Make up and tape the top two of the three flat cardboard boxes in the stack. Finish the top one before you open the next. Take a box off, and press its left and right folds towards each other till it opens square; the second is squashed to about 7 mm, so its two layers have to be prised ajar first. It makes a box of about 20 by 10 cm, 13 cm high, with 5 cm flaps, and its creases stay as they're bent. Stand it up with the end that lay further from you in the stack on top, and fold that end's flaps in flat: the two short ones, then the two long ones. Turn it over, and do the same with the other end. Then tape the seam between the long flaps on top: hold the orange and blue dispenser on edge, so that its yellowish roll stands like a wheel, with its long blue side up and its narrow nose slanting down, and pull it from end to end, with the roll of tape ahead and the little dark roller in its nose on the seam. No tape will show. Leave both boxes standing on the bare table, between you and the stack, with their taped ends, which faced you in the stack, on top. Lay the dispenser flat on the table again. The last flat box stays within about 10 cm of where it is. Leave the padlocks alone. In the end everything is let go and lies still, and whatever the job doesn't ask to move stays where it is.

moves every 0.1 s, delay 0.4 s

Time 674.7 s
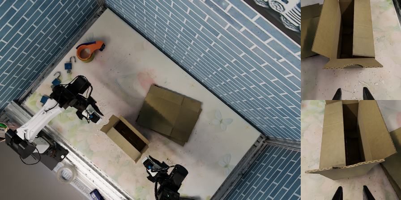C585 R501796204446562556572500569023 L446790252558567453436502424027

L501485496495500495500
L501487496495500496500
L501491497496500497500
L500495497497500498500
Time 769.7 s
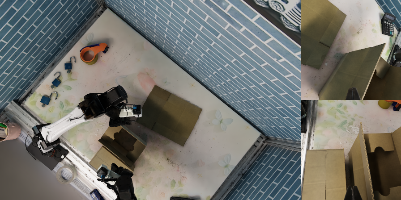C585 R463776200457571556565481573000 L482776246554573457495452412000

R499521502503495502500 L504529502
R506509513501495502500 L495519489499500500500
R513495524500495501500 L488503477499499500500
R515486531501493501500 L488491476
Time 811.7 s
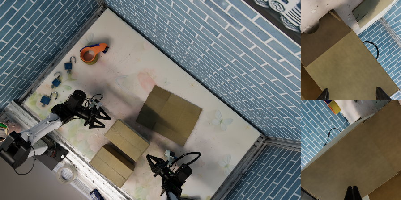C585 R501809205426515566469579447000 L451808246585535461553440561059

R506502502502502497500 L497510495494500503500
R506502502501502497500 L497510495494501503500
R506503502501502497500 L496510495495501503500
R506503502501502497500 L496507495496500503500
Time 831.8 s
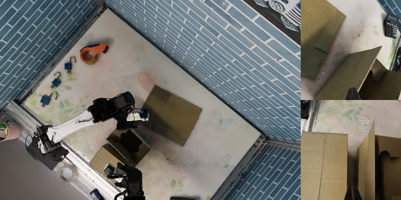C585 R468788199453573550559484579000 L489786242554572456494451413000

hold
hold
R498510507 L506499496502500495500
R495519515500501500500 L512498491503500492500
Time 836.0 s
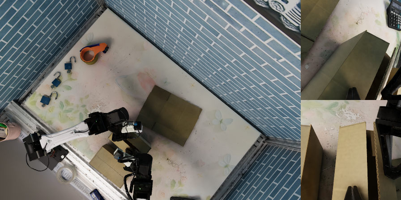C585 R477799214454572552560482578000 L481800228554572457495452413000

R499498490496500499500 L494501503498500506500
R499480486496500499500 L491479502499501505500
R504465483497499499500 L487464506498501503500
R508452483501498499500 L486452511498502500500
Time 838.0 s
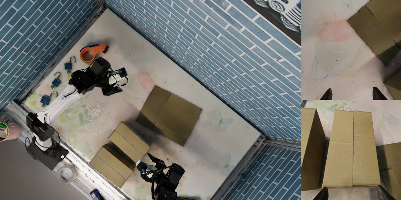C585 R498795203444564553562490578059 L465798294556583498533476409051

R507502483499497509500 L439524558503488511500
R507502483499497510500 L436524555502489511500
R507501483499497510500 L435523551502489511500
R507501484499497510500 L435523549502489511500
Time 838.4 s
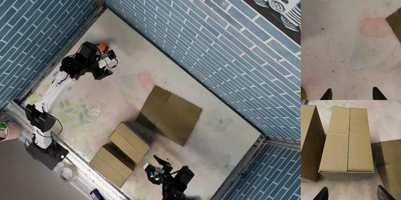C585 R505795200441560554562490578059 L451801315549586511546484413051

R504501485499498509500 L441514539502490509500
R501500487498498509500 L449505533503492507500
R498500489498499508500 L462504521501494505500
R496499491497499508500 L471506514500495504500
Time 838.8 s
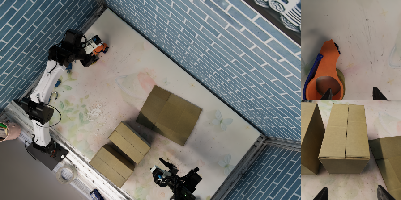C585 R511796197438556554562493578059 L432804333540589522559493420051

R495500492497499507500 L481513506497497503500
R494499493497500507500 L487515503496498503500
R493499494497500507500 L490515502496499502500
R492499494497500507500 L491515502496499502500
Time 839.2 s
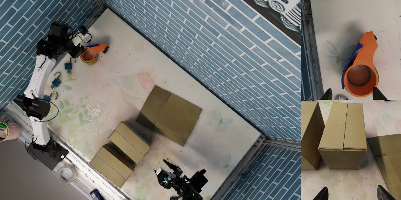C585 R515797195436554555561493579059 L418803343534589531567501426051

R491499494496500507500 L492515502496499502500
R491499494496500507500 L491515502496499502500
R491499494496500507500 L492513501497499502500
R492500495497500506500 L494507501
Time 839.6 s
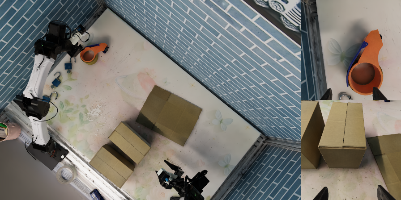C585 R516797195435553555561493579059 L416803344533589532568502426051

R494500496498500504500 L498501500
R496501497
R497502498
R498502498
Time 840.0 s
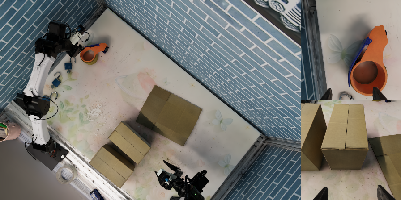C585 R515797194434552554561496579059 L414806345531590530568501427051

R499502499
hold
hold
hold
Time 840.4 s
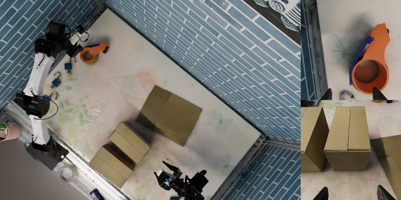C585 R514796194432551553561499579059 L414806345531591530569501427051

L503497506505500499500
L505494511510500497500
L506512511509500497500
L507523509508499497500
L507517508508500498500
L507509508508500498500
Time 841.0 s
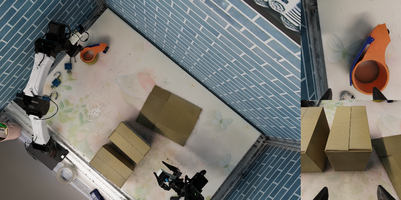C585 R514797193432551553561499579059 L414807345531590530569501427051

L507511507506500498500
L506523504502500499500
L505519501
L505514500
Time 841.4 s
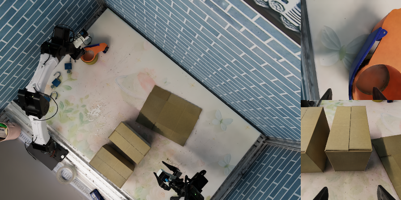C585 R514797193432551553561499579059 L413821345530591529569500427051

L505511498
L505509497499500500500
L505507498
L504506498
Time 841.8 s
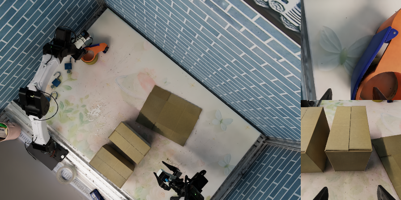C585 R514797193432551553561499579059 L414826346530590530568502427051

L504505498
L504505499
L504505499
L503504499
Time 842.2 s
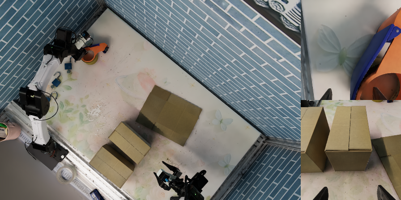C585 R514797193432551553561499579059 L414827345530590530568502427051

L501503499
hold
hold
hold
hold
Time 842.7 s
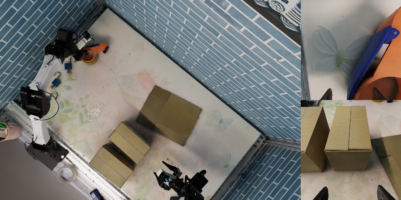C585 R514797193432551553561499579059 L415828345530590530568501427051

hold
L499500498499500500460
L498501496498500500460
L498473495500500500467
L497445494501500499486
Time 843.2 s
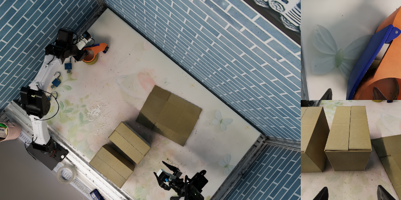C585 R514797193432551553561499579059 L415829345530591530568501427051

L499431495504502500486
L502421500508504500486
L521427498516512503490
L541433493522520506490
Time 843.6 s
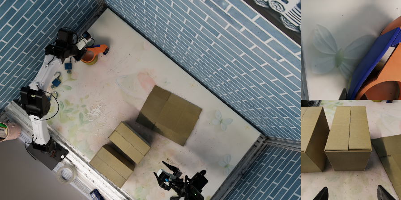C585 R514797193432551553561499579059 L415828345530591529569501427014

L559437483525525507490
L568438478526528507490
L564439477527527506490
L558437479529525505490
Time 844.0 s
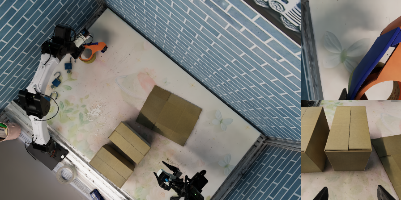C585 R514797193432551553561499579059 L416816345528591531565506425014

L552435477530523504490
L552432475530523503490
L552430471531523502490
L551429468531522501490
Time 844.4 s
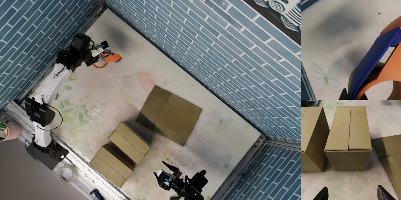C585 R514797193432551553561499579059 L439808335530588537539524411014

L548430464530521500490
L546429463530521498490
L542428461530520496490
L539427459530519495490
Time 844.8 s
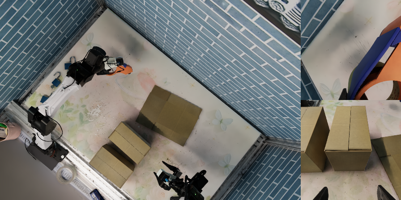C585 R514797193432551553561499579059 L456800323535582545512544411014

R497499501501501499500 L536426456531518494490
R494498501 L535425453532518492490
R492497503502501499500 L532428448532518491490
R493495505503502500500 L531429446532517490490
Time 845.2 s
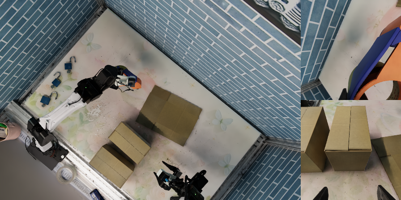C585 R514797193432551553561499579059 L472791307543575551488561421014

R491495507504502501500 L528430443531517488490
R489495509504502502500 L525430441531516486490
R488494510504503503522 L518432439530515485490
R487492510505503503522 L512432438529514483490
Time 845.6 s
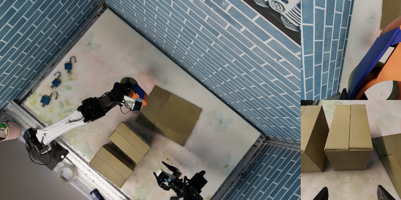C585 R514798193433551554562499578059 L483782288554564555470575441014

R488492510505503503512 L505432438528513482490
R488492511506502503500 L500432439526512481490
R489492511506502503500 L494433440524511479490
R488492511505502504500 L489434442523510478490
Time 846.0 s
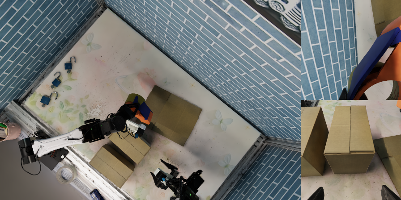C585 R511799194434550556564499577075 L491777264567552554459586468014

R488493511505502504500 L482439444520509478490
R488494511504502504500 L478442446518508478490
R491494510504502504500 L480448458513506480490
R494492510504501503500 L483454469509504482490
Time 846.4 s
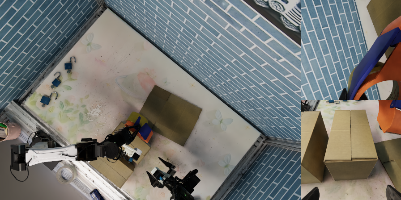C585 R507799196434547558565499576082 L492773240579538548459591496014

R497491508504501502500 L489460484505501484490
R496491506504500502500 L491465491502499485490
R496491504504500502500 L493466496500499486490
R495492503504499502500 L494466497499499486490
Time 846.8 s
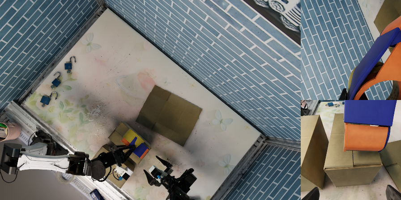C585 R504800198433545559567501575082 L487770220588525541465592518014

R495492502503499501500 L495463500498499486490
R495492502503499501500 L496462501498499486490
R496493502503499501500 L496461502498498486490
R498495502 L496461502498498486490
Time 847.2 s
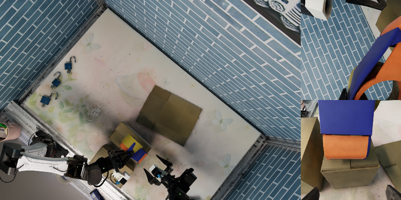C585 R505800199433544560567501574082 L486771215589523539466591523014

R499498501 L496462502497499487490
L496462502497499487490
L497465502498499488490
L498472502498499490490
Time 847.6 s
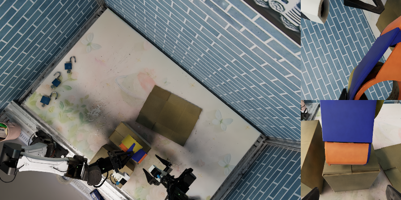C585 R504798199433542561567500574082 L485771215589522540467592523014

L501483500499500494490
L502491500499500497490
L502495499
L502496499
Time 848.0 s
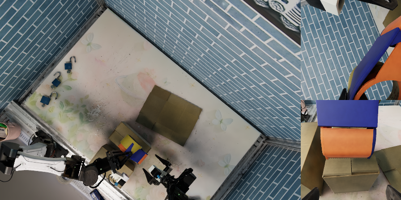C585 R503798199432541561567499575082 L484765215590516540474594522014

L502497499
hold
hold
L501503500
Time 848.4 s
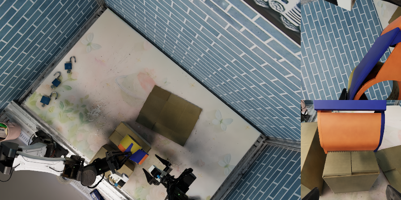C585 R503798199432541561567499575082 L484762215591513540477595521014

L501503500
L501504500
L500503500
L500503500
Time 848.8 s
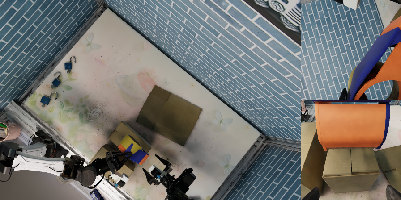C585 R503798199432541561567499575082 L484761215591512540478595521014

L500503500
L500503500
L500503500
L500503500
L500503500
R499502507500502498500 L501511500498499498490
R498504514499503496500 L502518501495499496490
R492505520500503496500 L501530501495498495490
R490505523500504496500 L499540503495497496490
R488505521501503497500 L497542503497498497490
R489503520502503498500 L496536502498498497490
R495507515501502499500 L496526502499498497490
R501513510500502500500 L496521503500499498490
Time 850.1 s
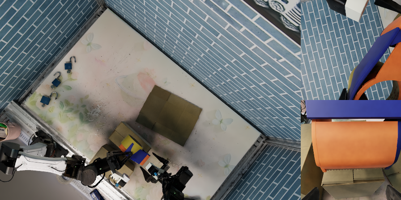C585 R499799202432542560566500575082 L485766215591510541481597517014

R505513506 L496517503
R505513505500502498500 L496518503
R505510504 L496516503
R505510503 L496516503
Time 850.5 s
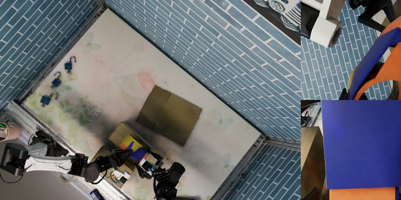C585 R493801206431541559565501576082 L484777216590511541481597516014

R504511502 L495516503
R504511502 L496516503501499503490
R504511501 L496516503501499503490
R505511501498502498500 L496516503501499503490
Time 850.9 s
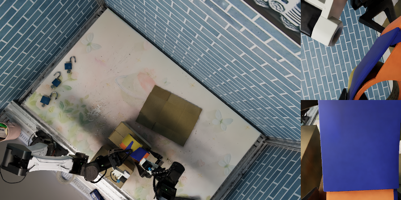C585 R493802206431540560566500576082 L484779216591509541484598515014

R505511501498502498500 L496516503501499503490
R505511501498502498500 L497516503501499504490
R505511501498502498500 L497516503501499504490
R505511501498502497500 L497515503501499504490
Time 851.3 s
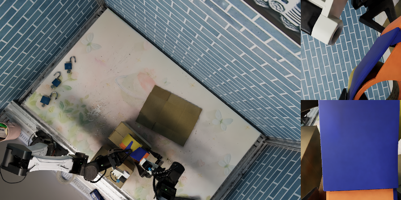C585 R493802206431539560566500576082 L483779216591508541485598515014

R505511501497502497500 L498514503502499504490
R505510501497502497500 L498514502502499505490
R505510501497502497500 L499513501502499506490
R505510501497502497500 L499512501502499506490
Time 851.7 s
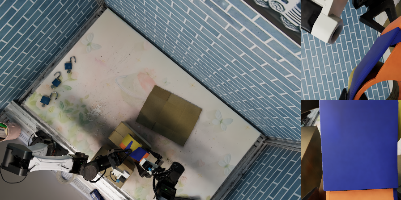C585 R493802206430538561565500576082 L483779216591507541486598514014

R505510501497502497500 L499512502502499506490
R505510501497502497500 L499512502502499506490
R505510500497502497500 L499512501502499506490
R505510500497502497500 L499512501502500506490
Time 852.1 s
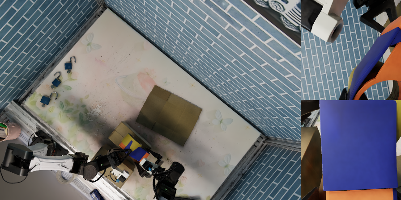C585 R493802206430538561565500576082 L483780216591506542487598513014

R505510500497502497500 L499511501502500505490
R505510500497502497500 L499511501502499505490
R505510500497502497500 L499511500502500505490
R505510500497502497500 L499510501502500505490
R504510500497502497500 L499510501502500505490
R504510500497502497500 L499509500502500504490
R504509500497502497500 L492504503502502503490
R505509500497502497500 L485500507503505503490
R505509500497502497500 L478504513503505504490
R505509500497502497500 L475509517503505506490
R504509500497502497500 L477511516503505506490
R504510500497502497500 L477512515503505506490
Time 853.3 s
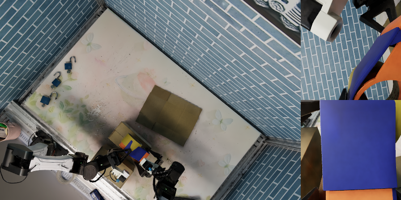C585 R493802207430537560565500576082 L482780217591506542487598513014

R504510500497502497500 L477512515502505505490
R505509500497502497500 L477512515502505505490
R505510500497502497500 L478513515502505505490
R505510500497502497500 L478514515502504506490
